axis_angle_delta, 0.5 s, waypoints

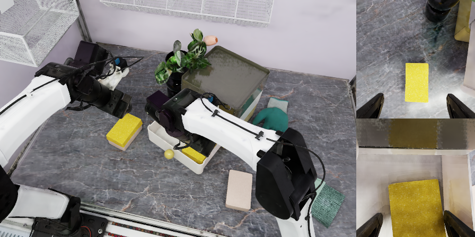R 291 -7 113, 42 -28 -86, -45 -89 7, 80. L 320 254 173, 48 -13 -87, -29 -96 -1, 80. Camera -114 -21 765, 57 12 -81, 21 -98 1

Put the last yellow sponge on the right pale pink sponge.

right position: 0.0 0.2 -1.3; rotation: -0.72 0.62 0.33 2.3; gripper: 8.0
left position: -0.1 -0.2 0.2; rotation: -0.50 0.74 -0.45 1.1; gripper: 8.0
